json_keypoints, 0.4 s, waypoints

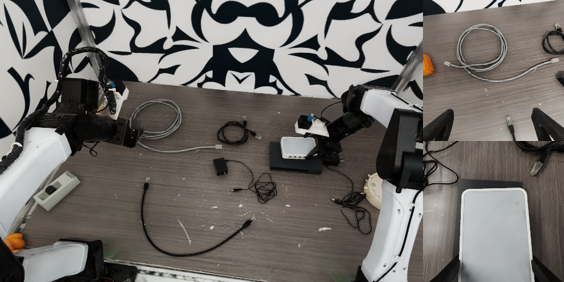R 433 -229 62, 1 55 -83, 100 5 4, 69. L 327 294 192, 69 -13 -72, -18 -98 0, 90. Camera -130 4 723, 64 8 -77, 13 -99 0
{"right": {"points": [431.6, -295.5, 161.7, 388.3, -231.7, 59.5, 477.1, -227.1, 63.5]}, "left": {"points": [244.5, 309.1, 277.7, 317.1, 239.6, 191.8, 336.5, 348.4, 191.4]}}

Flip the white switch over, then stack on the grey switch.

{"right": {"points": [429.6, -296.6, 137.1, 389.6, -227.0, 40.3, 464.9, -225.2, 39.8]}, "left": {"points": [244.5, 309.1, 277.7, 317.0, 239.5, 191.8, 336.6, 348.5, 191.4]}}
